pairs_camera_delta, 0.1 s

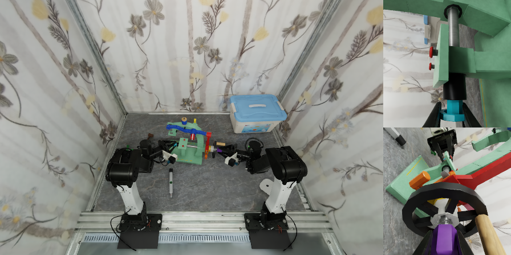R 169 135 910, -95 -17 27, 6 -93 -37, 28. L -105 99 936, 81 -34 48, -4 78 62, 24. Camera 897, 0 -63 -78

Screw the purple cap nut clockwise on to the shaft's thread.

R: position x=-3 y=-1 z=-2 rotation rx=-14.6 ry=-2.6 rz=+0.1 grip=-3 | L: position x=+3 y=+1 z=-1 rotation rx=-0.2 ry=+1.0 rz=+0.8 grip=-13
